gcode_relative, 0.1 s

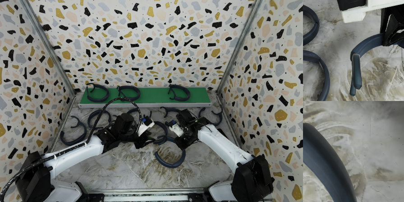R 233 -181 122, 13 15 -98, 57 -82 -5, 13. L 243 -23 191, 26 -80 -54, -91 -39 15, 40. Camera -144 -25 876, 68 0 -74, -1 -100 0

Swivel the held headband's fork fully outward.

T1 G91 G1 X0.0 Y0.0 Z0.0 A0.0 B0.0 C0.0 S0.0
T2 G91 G1 X2.6 Y-6.6 Z-4.3 A0.4 B0.5 C0.6 S40.4
